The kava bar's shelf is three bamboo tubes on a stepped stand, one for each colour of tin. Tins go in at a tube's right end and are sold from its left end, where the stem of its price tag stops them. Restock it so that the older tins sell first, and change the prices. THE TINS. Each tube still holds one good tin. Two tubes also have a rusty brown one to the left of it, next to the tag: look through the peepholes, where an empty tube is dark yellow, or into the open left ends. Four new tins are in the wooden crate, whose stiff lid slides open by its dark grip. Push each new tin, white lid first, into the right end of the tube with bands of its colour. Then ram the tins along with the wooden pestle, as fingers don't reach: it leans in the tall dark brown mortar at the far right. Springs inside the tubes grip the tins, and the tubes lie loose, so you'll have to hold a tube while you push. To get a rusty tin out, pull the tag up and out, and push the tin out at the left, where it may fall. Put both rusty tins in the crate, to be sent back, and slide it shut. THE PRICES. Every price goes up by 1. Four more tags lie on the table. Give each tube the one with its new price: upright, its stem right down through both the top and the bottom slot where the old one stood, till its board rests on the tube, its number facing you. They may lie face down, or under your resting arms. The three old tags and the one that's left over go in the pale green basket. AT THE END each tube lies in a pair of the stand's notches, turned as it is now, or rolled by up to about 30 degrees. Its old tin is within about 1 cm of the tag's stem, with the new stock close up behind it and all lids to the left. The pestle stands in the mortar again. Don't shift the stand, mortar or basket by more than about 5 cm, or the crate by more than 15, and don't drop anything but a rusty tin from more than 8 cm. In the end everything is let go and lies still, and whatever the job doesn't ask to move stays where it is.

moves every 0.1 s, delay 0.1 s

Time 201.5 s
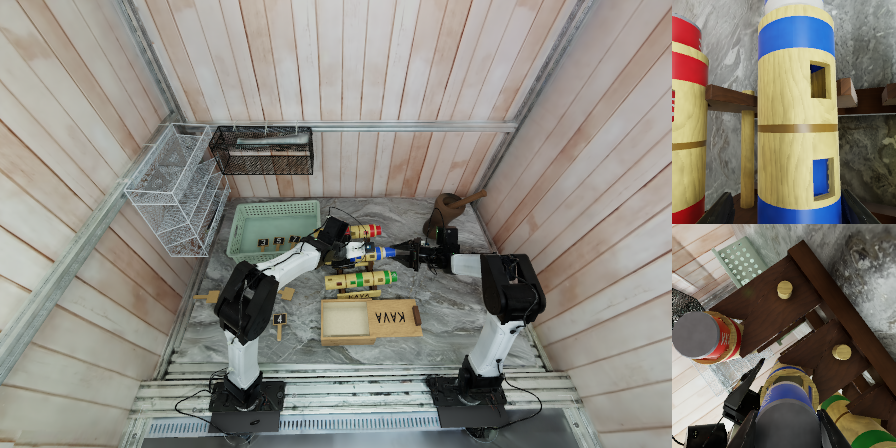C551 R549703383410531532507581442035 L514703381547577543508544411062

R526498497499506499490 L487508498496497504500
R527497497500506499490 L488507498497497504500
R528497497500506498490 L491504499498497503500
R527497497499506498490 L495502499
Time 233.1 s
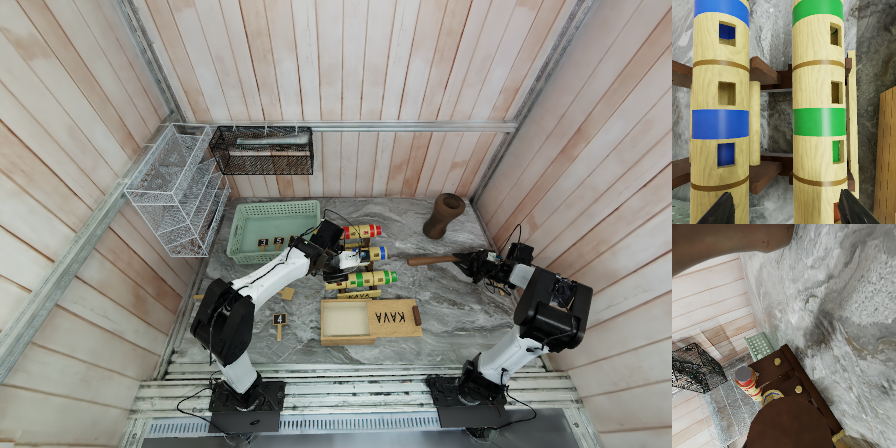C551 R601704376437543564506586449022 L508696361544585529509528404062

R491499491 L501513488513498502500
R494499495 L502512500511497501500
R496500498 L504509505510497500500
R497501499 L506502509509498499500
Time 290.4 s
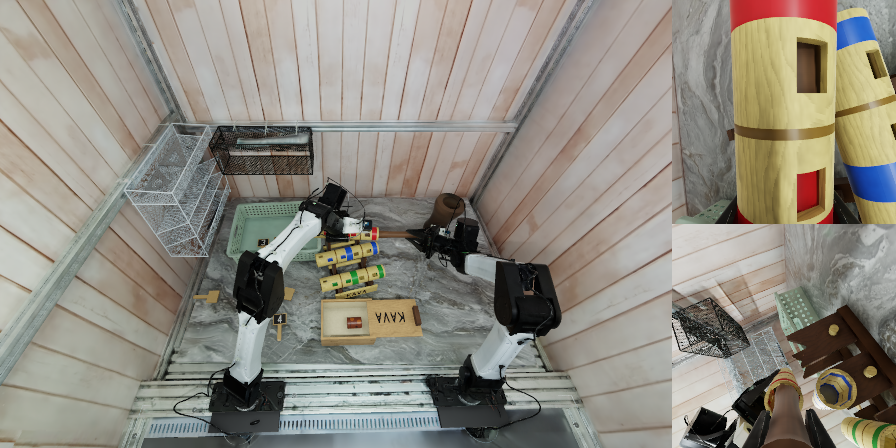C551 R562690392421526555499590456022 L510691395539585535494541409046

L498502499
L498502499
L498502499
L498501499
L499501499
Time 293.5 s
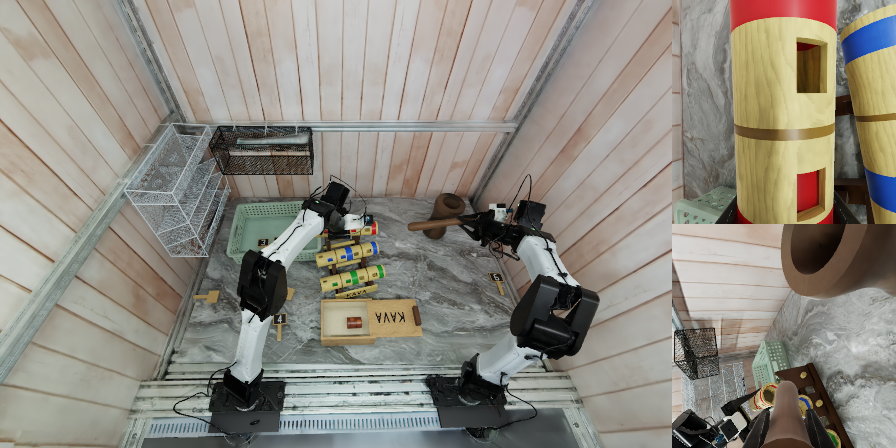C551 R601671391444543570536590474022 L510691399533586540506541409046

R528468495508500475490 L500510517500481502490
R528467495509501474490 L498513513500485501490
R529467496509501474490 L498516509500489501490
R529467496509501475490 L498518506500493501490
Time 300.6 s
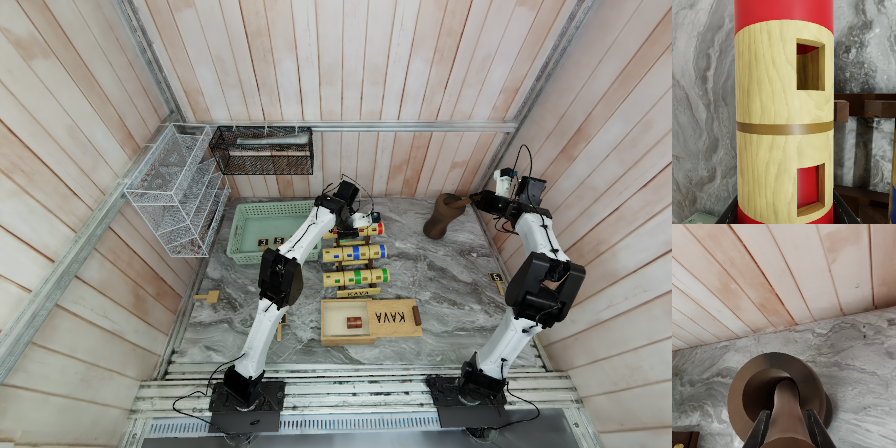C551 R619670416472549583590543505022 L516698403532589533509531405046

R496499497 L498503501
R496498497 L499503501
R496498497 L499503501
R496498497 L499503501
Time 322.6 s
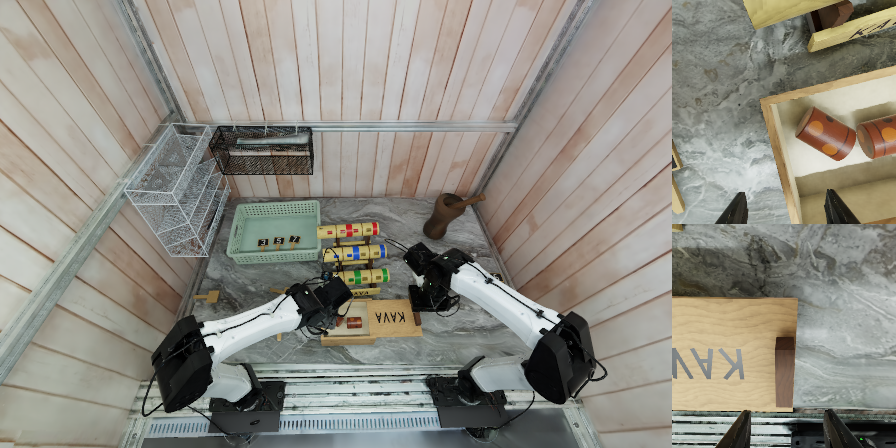C551 R562700328501600500600499502044 L488705328508595531596501472046

L504493504504532494500
L504492504504532494500
L505492503505532493500
L505492503505533493500
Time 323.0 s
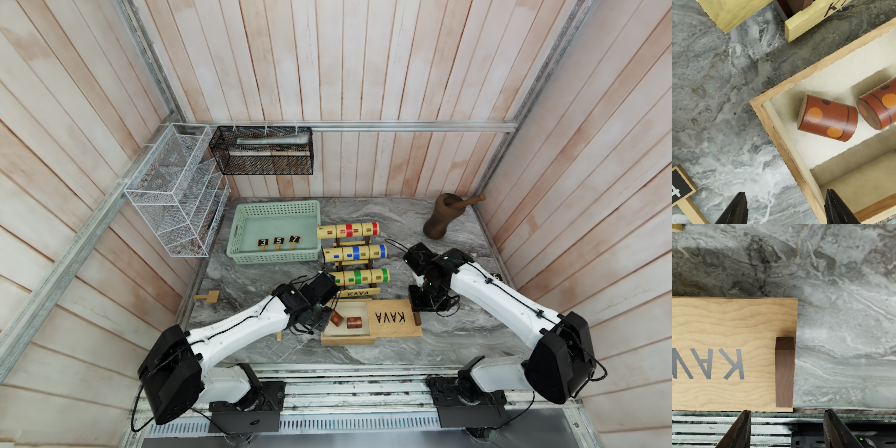C551 R562700328501600500600499502044 L486706328516595527587500450046

L504492502505533493500
L505491503506533493500
L505491502506533493500
L505491502506533493500
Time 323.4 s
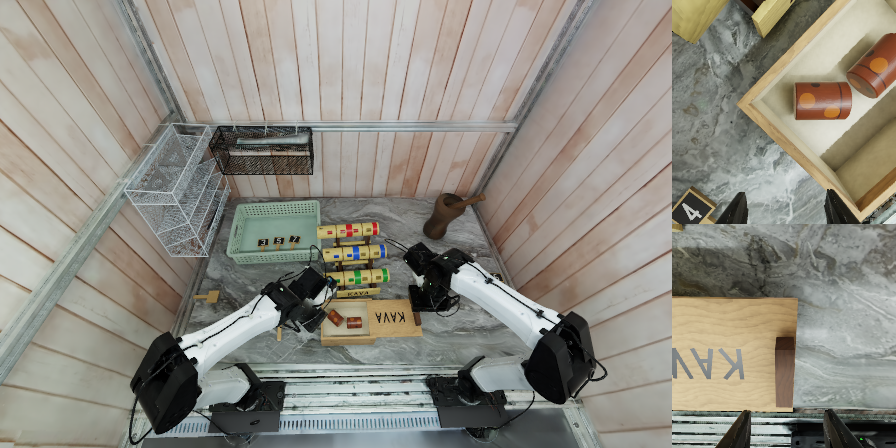C551 R562700328501600500600499502044 L484706328524595521570498428046

L504491501506533493500
L503492500505533493500
L502493498505534493500
L502493498504534494500
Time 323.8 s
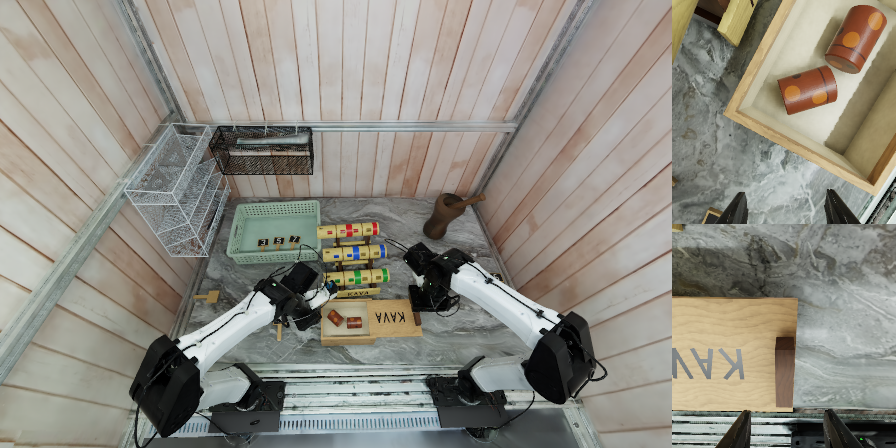C551 R562700328501600500600499502044 L482706328531594514547498412046

L502493498504534494500
L503492499504534494500
L503489501505533492500
L506488502505525492500
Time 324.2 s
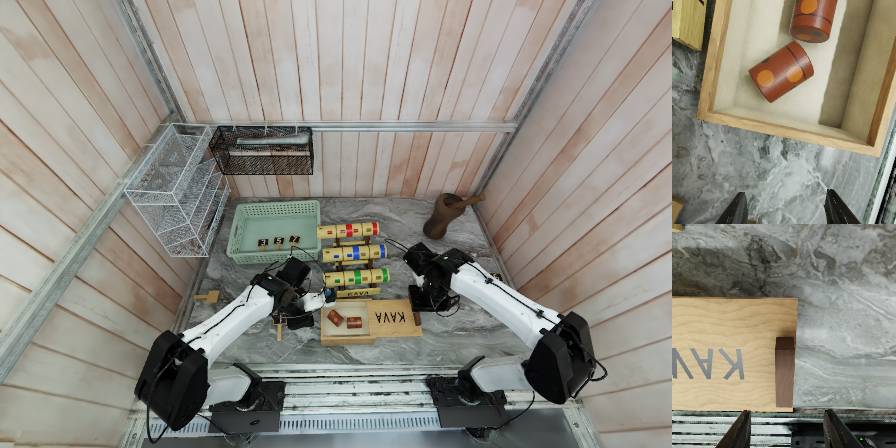C551 R562700328501600500600499502044 L480707327534594503520496402046

L507489501504517492500
L509489501504510493500
L508489503503506493500
L508489505503503493500
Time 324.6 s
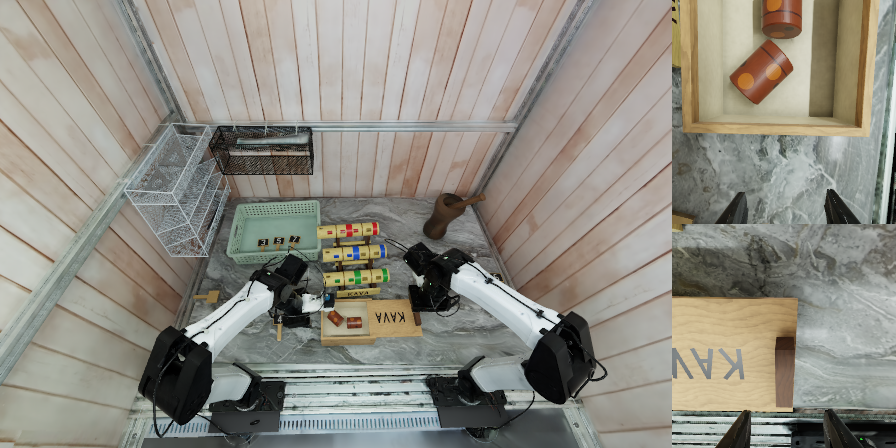C551 R562700328501600500600499502044 L479707326535594499505497400046

L508489505503503493500
L507490505503502494500
L506493504502501496500
L504495503502500497500
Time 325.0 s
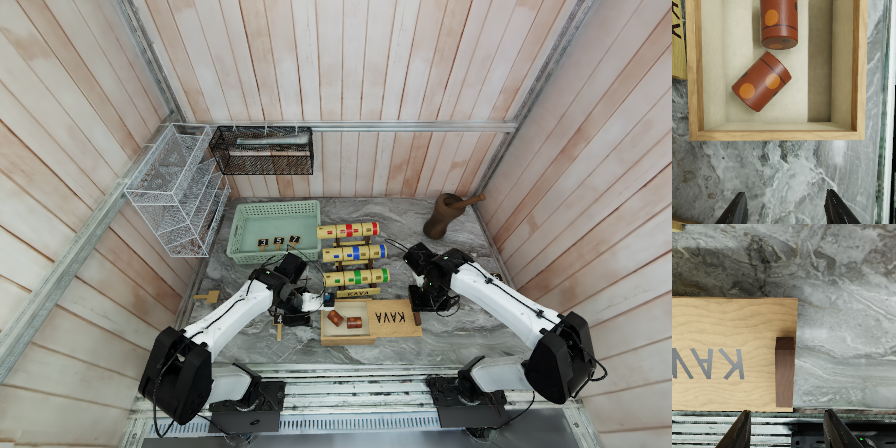C551 R562700328501600500600499502044 L481706327539592498502497400046

L502496503
L501498503
L500499502
hold
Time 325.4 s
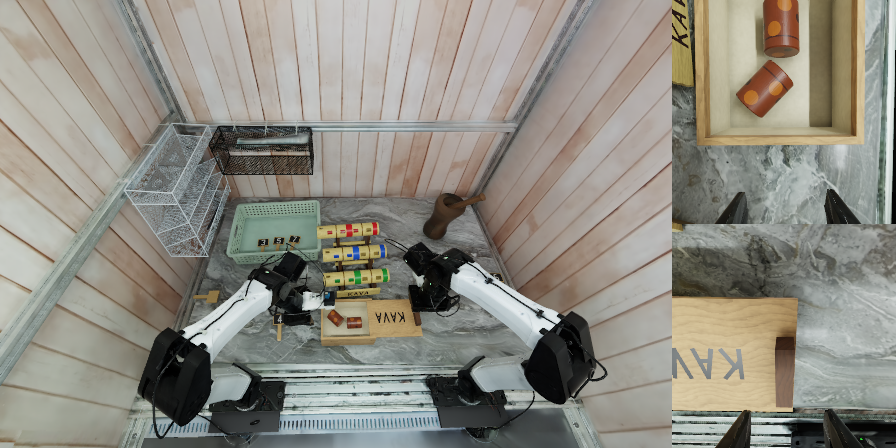C551 R562700328501600500600499502044 L482705327541591499502498400046

hold
hold
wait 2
R500510499 L500512501
R500519498500501500500 L500522502
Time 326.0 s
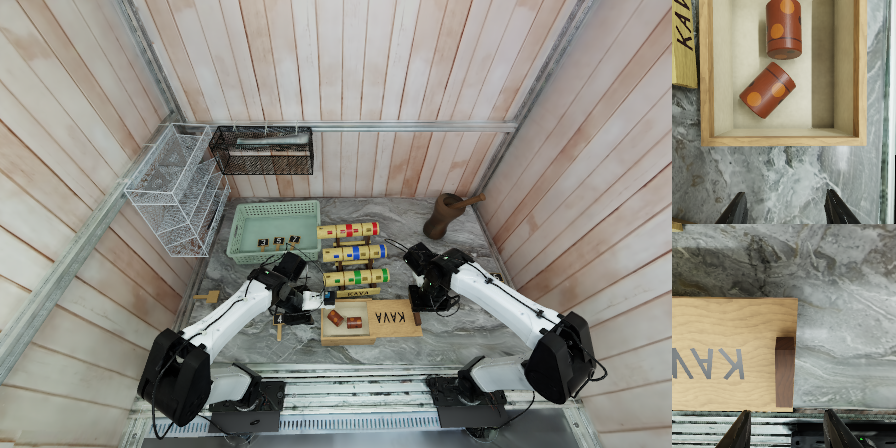C551 R562700328501600500600499502044 L482704328541591500502499400046

R500519498 L500523501
R500521497 L500526499
R499519499 L502525500
R500520499 L502524499
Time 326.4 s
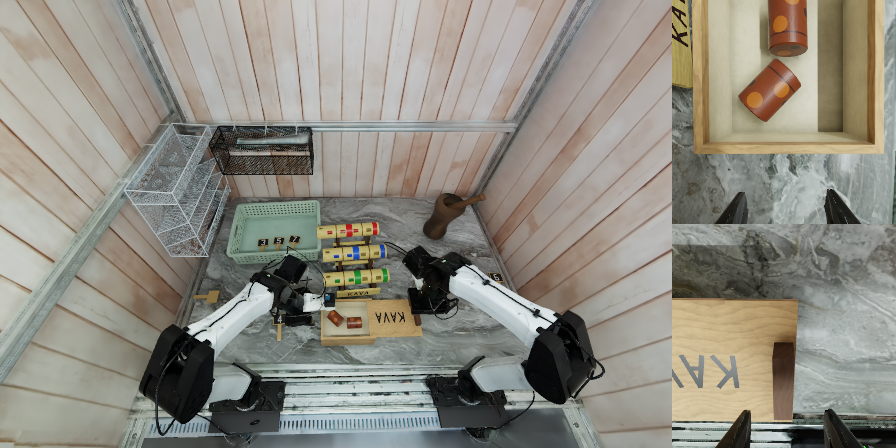C551 R562704328501600500600499502044 L482709328542591501502500400046

R500520498 L503523498
R500519498 L504519498
R500518498 L503517498
R500516498 L503516496498501502500
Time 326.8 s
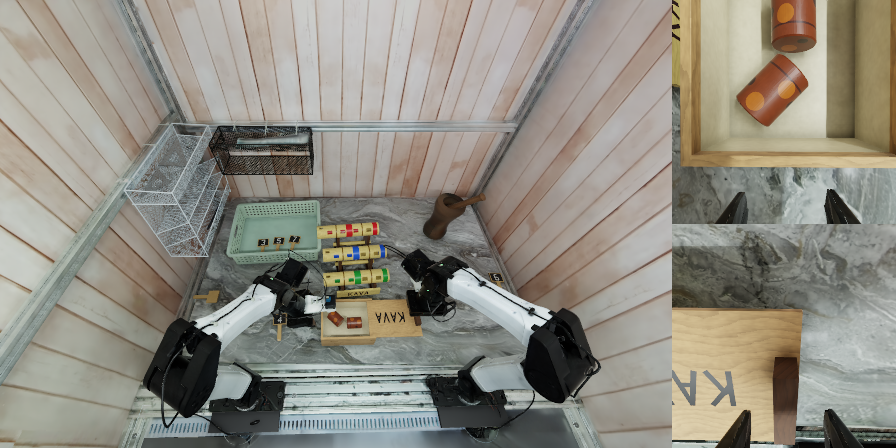C551 R562708328501600501600499502044 L483714329542591502503501400046

R500513498 L504516495498501502500
R501510497 L505516495497501503500
R501508497 L505516495497500503500
R502508496 L502514495497500503500
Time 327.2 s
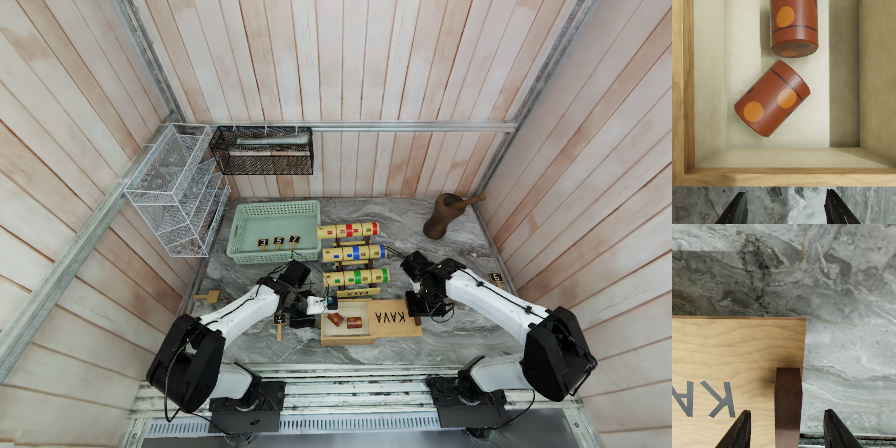C551 R561709329500600502600500502044 L485716329543590501501501400046

R502508495 L500511495498499503500
R502508495 L498510495498500503500
R501507496 L498510494498500503500
R500504498 L497510494498500503500
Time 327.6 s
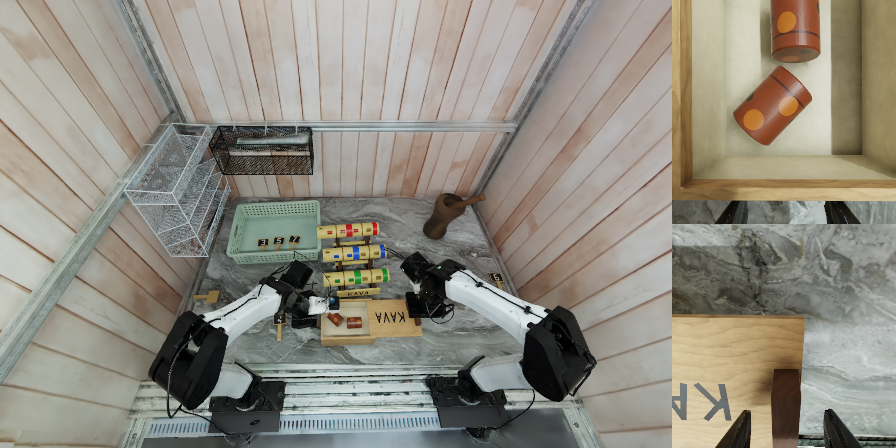C551 R562711328501600501600499502044 L486716330543590502502501400046

L497510494497500503500
L497509495498500503500
L498506497
L499503498
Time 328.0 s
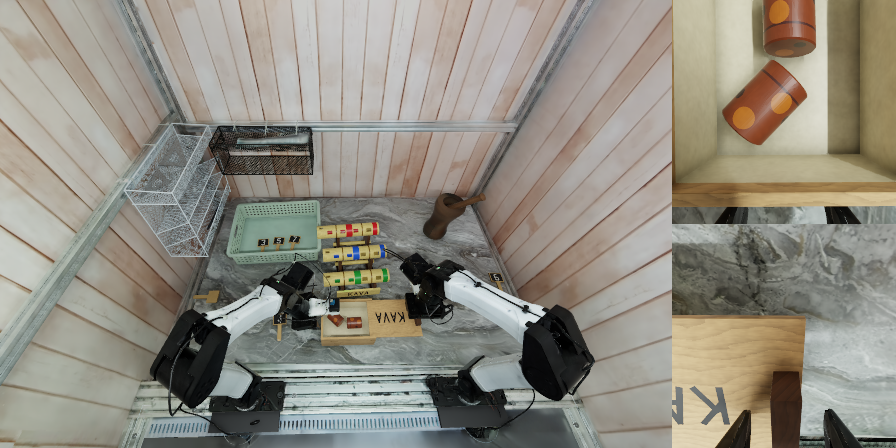C551 R562711328501600500600499501044 L485718328541591500501499400046

L499501500
hold
hold
R501500500500500499462
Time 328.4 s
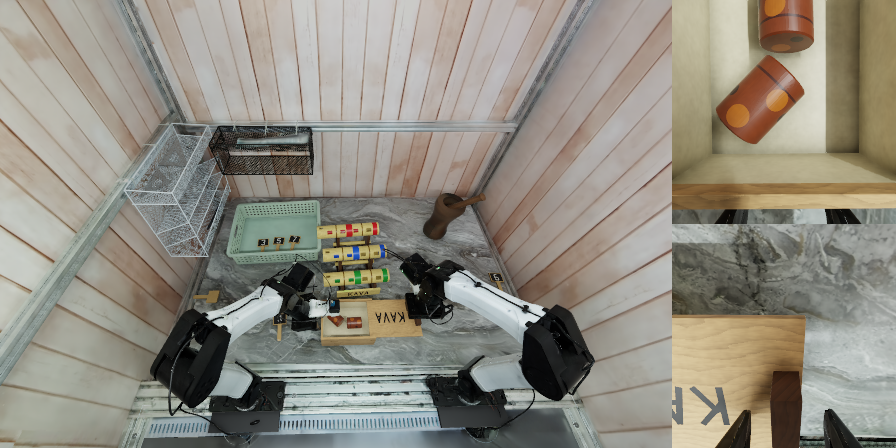C551 R562711328501600500600499501044 L485719328540591500502499400046

R501500500500500499462
R500500500500500500483
R501500500500500500493
R501500500500500500493
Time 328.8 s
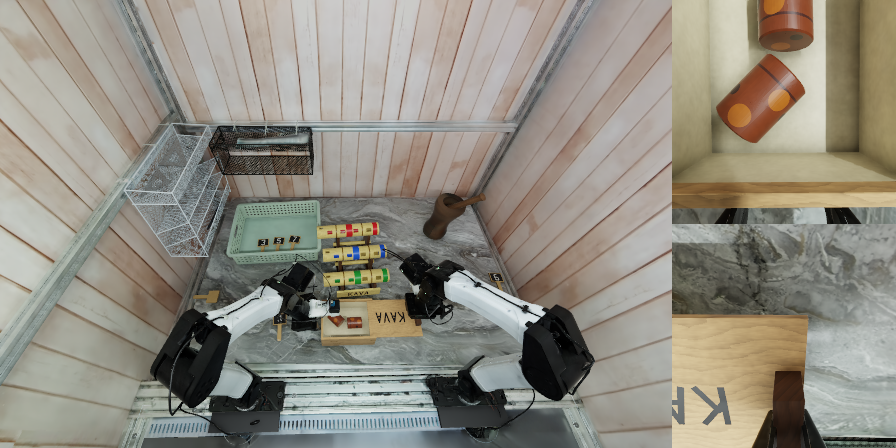C551 R561711328501600500600499501014 L485719328540591500502499400046

R501500500500500500493
R494500499
R487500499
R474500499
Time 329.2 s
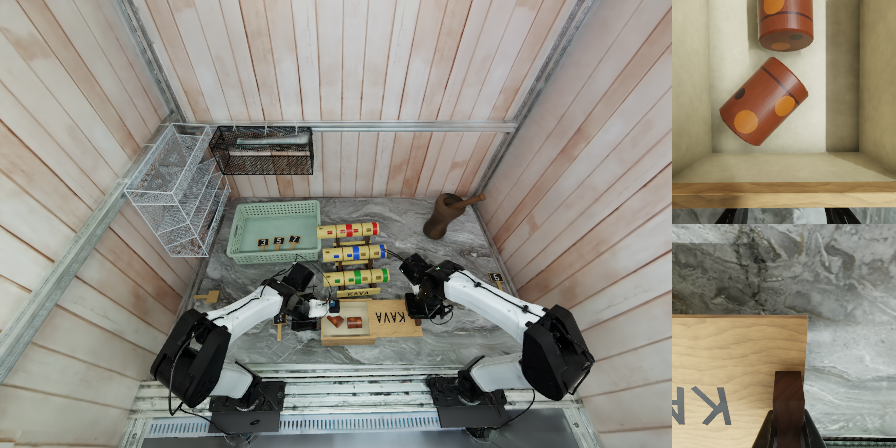C551 R561711328501600500600499501014 L485719328540591500502499400046

R463499500
R456500501
R455500500
R455500500
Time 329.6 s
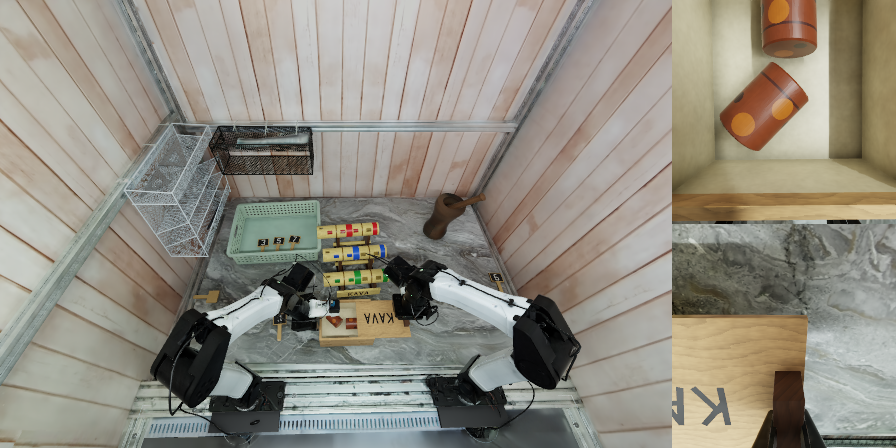C551 R551711327502600500600498501014 L485719328540592500502499400046

R455500500
R458500500
R462500501
R468500501
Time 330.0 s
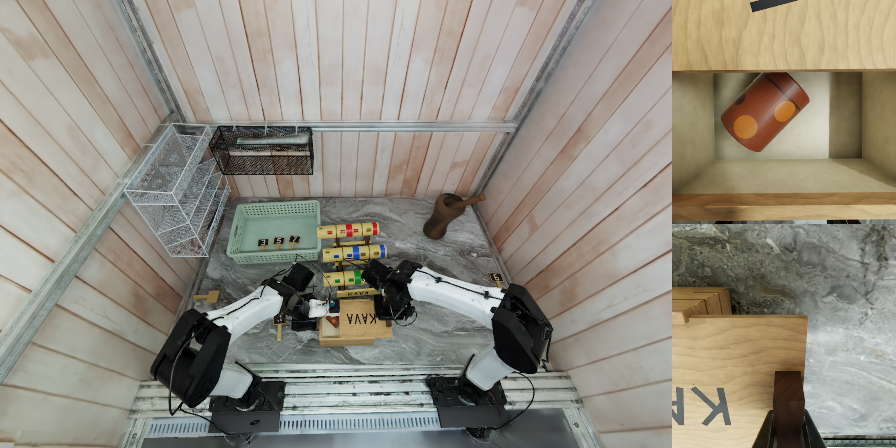C551 R538711327502600500600498501014 L485719328540592500502499400046

R473500501
R478500501
R481500501
R484500501
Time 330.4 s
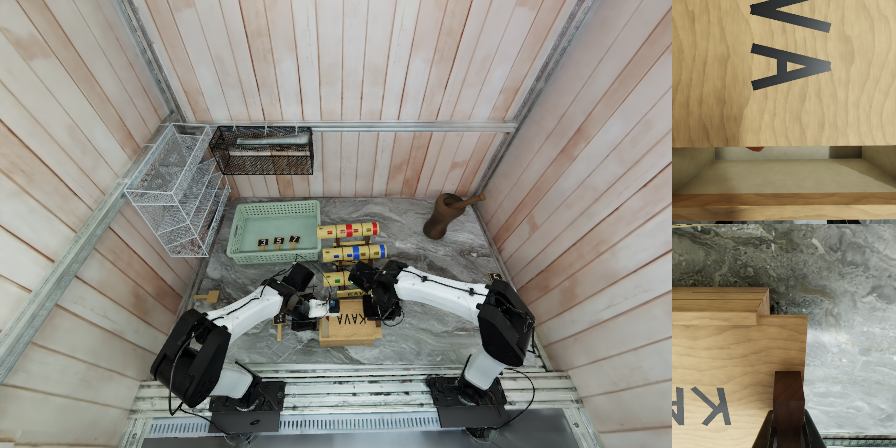C551 R530711327502600500600498501014 L485719328540592500502499400046

R485500501
R485500501
R485500501
R484500501
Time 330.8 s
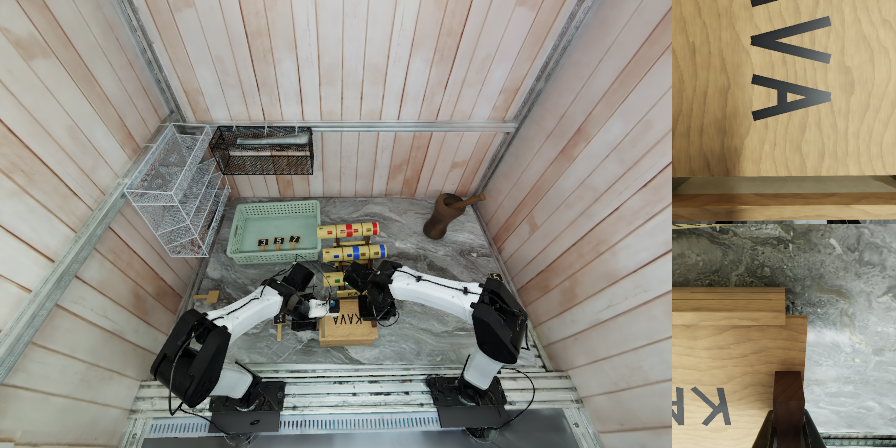C551 R527711327502600500600498501014 L485719328540592500502499400046

R487500501
R490500502
R493500502
R493500502
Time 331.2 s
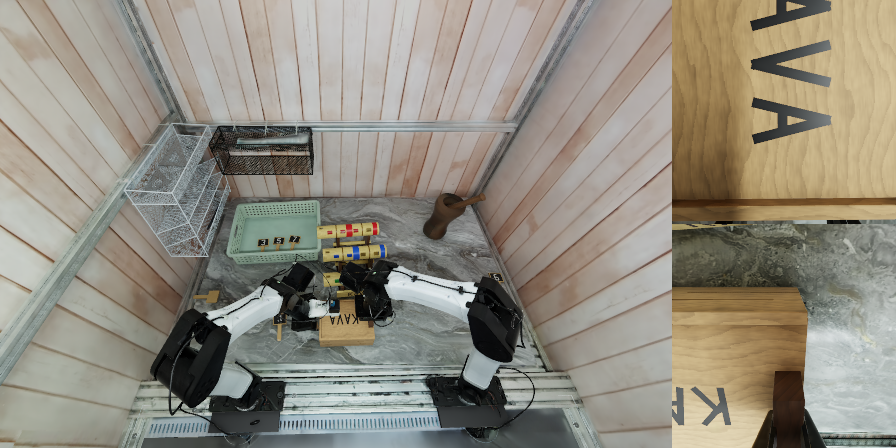C551 R525711327502600500600498501014 L485719328540592500502499400046

R493500502
R493500502
R494501501
R496501501
R496502501
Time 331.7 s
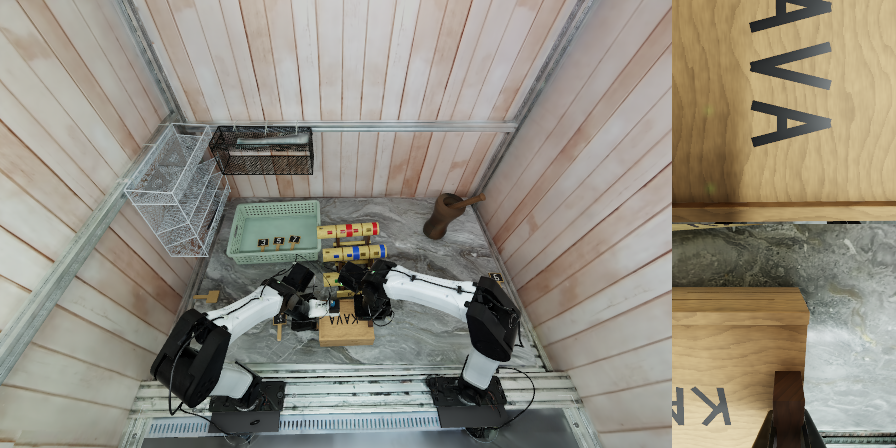C551 R525711327503600500600497501014 L485719328540592500502499400046

R497502501
R497502501
R497502501
R497502501
R497502501
R497502501
R497502501
R497502501
R499501500500500500531 L500500500500500500516
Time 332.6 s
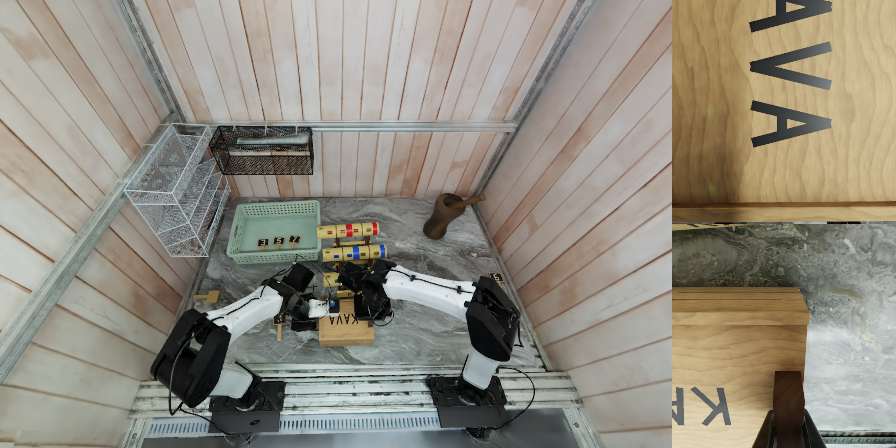C551 R525711327503600500600497501014 L485719328540592500502499400046

R500500499500500500531 L498500501500499500516
R501498500501500500520 L498500501500499500508
R502494501 L498500501
R504475503505499506500 L493486501507497497500
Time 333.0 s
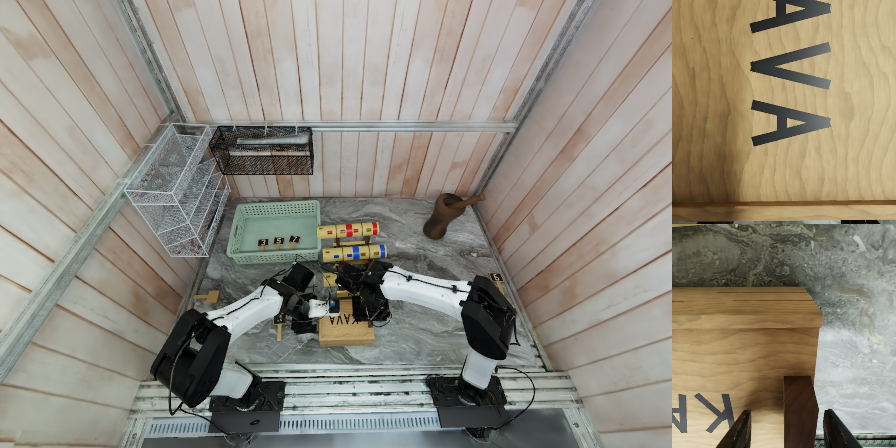C551 R524713327503600499600497501043 L485719328540592500502499400061

R505456506510497512500 L488473500514496493500
R508453518512490511500 L483464500516491492500
R511457528513482508500 L480464500515488493500
R514472536512477501500 L482482500504484500500
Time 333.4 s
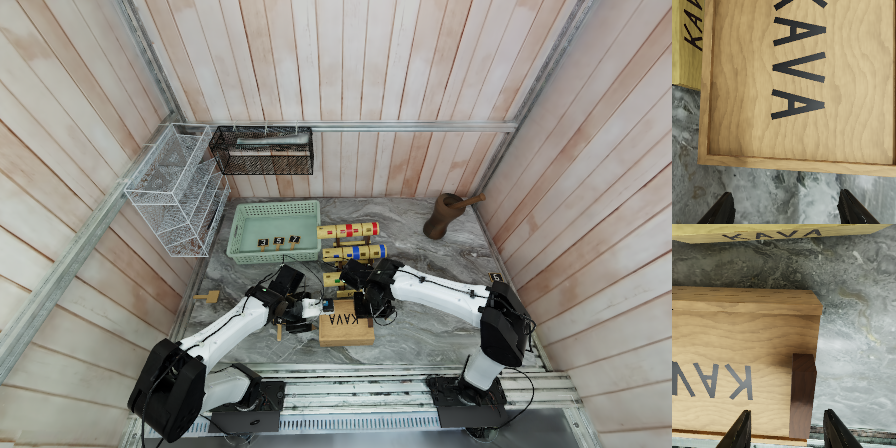C551 R523703329493600507600506507043 L482707329549585518508516402061

R515480541512474497500 L481500498493480505500
R515482541513471495500 L479511499486477509500
R515484541513470494500 L478510502485475510500
R515484541513470494500 L479505505487474510500
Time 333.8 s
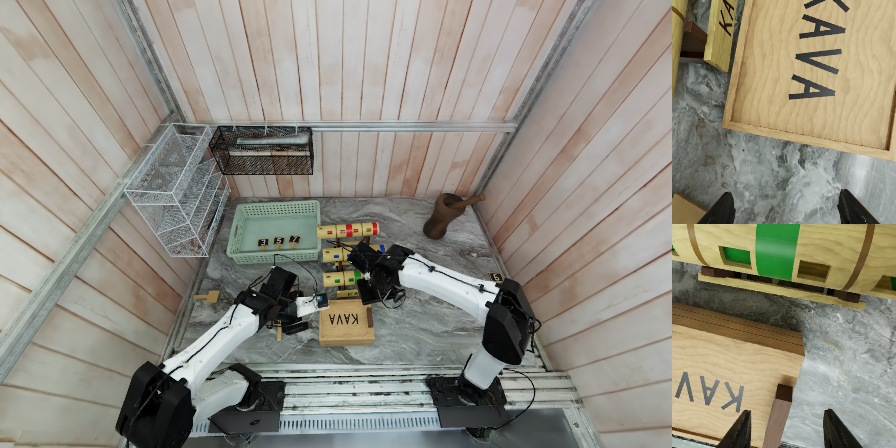C551 R526700339492599513596504527043 L478707328544588519522510403061

R514483543514470495500 L479503506488474510500
R513482544514470495500 L478504505487473510500
R512482544514469495500 L477504505487473510500
R512481544515469495500 L477504504486473510500
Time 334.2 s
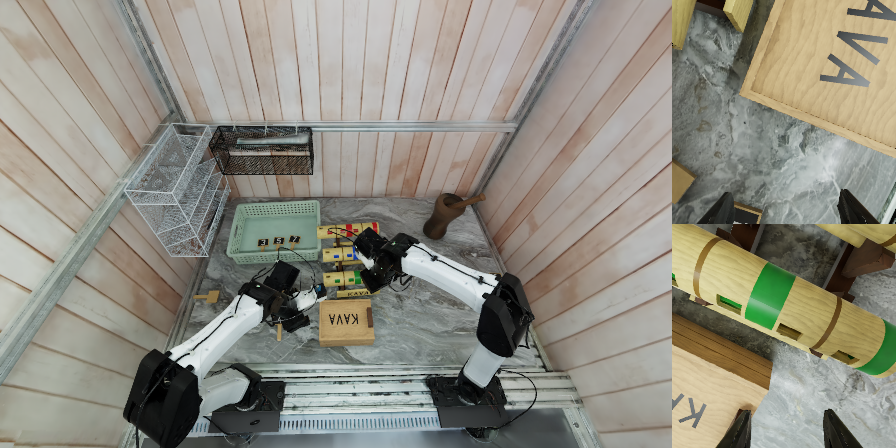C551 R529698352492598519584496554043 L474708330532594514545498411061

R512481544515469495500 L477504503487474511500
R512481544515470495500 L477504503486474511500
R510480545515470496500 L477504501486474511500
R510480544514470496500 L477504501486474511500
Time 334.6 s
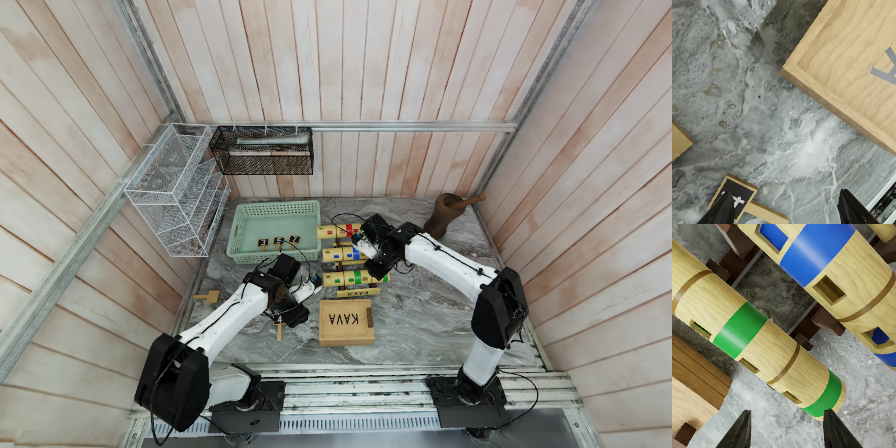C551 R532696362490596525568488572043 L471709332524597509562491422061

R510479544514470496500 L477504500486475511500
R509479543514469497500 L477503499486475512500
R508479542514469497500 L476503498486475512500
R508479541514469497500 L476503497486475512500
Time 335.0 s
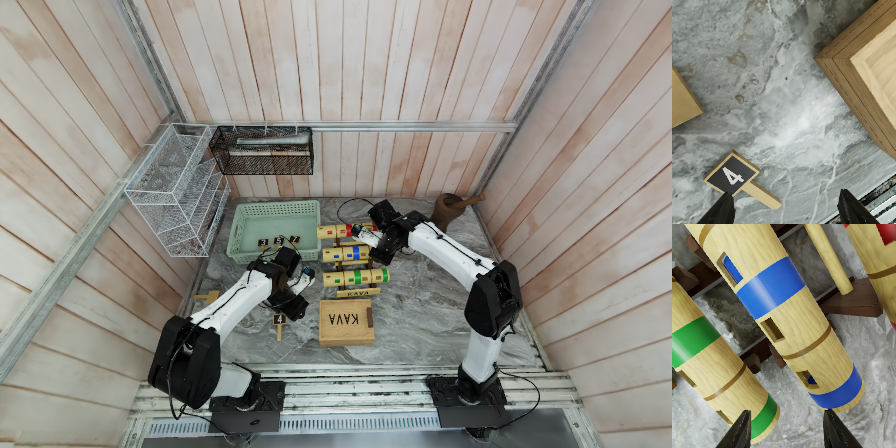C551 R535693374486594531547479586043 L467709334516599500579487440061

R507478540514469497500 L476503497485475512500
R507478540514469497500 L476503496485475512500
R508478538514470497500 L477503495485477512500
R506481528511477498500 L480502493488483511500
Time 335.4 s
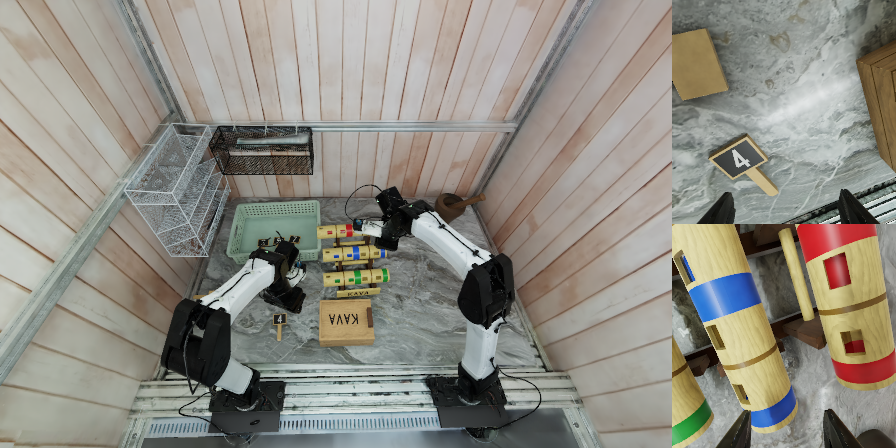C551 R537691386480592535521469593043 L463710336511599491591486462061

R506482523510479498500 L482501492488485510500
R505482520509481499500 L482500492489486510500
R506482520508483499500 L482501493490486509500
R509484517507485499500 L483501492490488509500
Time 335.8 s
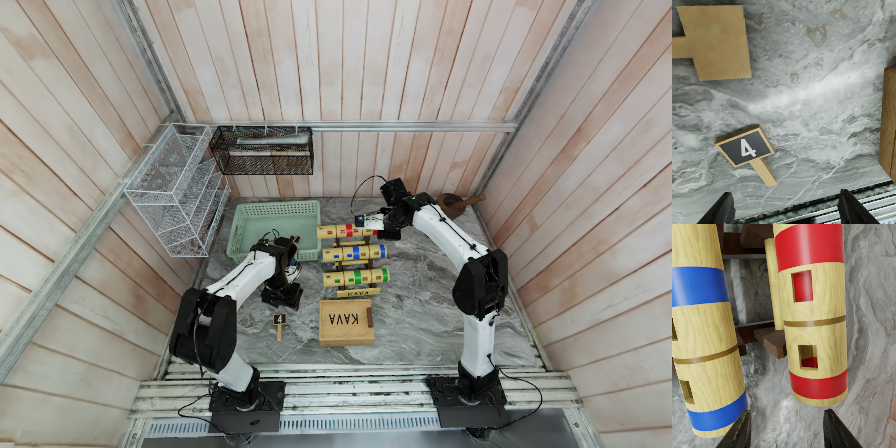C551 R537689395474589537501462592043 L461711337509598483597488478061

R509487510505489499500 L485500490492492508500
R507488504504493500500 L485500491490490509500
R505488501503496500500 L483500492489487509500
R505488501503497501500 L482501492488486510500
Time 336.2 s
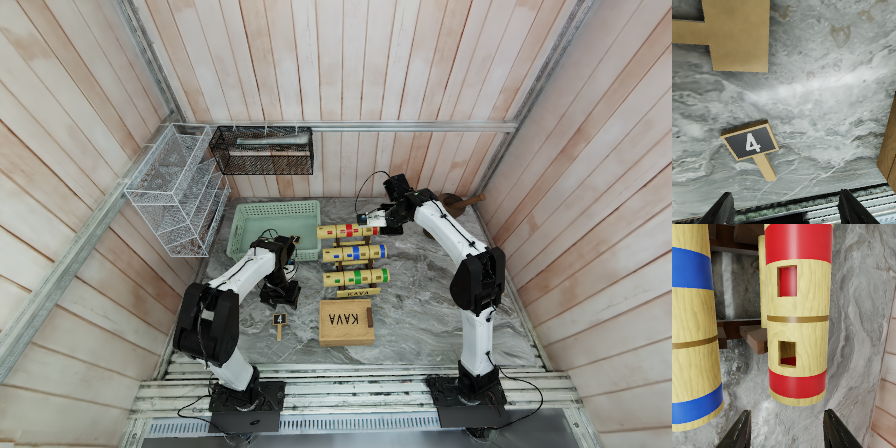C551 R538688397473589537494460591043 L459711337508598480598489486061

R506488501503498501500 L481501491487485510500
R506488502503498501500 L481500489486485510500
R505488501 L481500489486485510500
R504489501 L484499488488489509500
